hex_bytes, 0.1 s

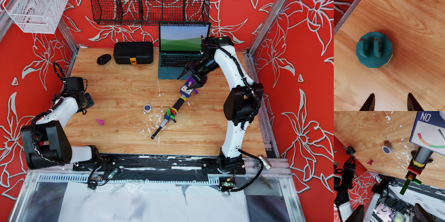R 84 661 486, -69 71 -17, 68 54 -49, 62. L -426 799 449, -32 86 40, 84 5 55, 42. Camera 869, 1 89 46, 100 -1 0

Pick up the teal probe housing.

8008008008008008005B88227B38208028417ED945
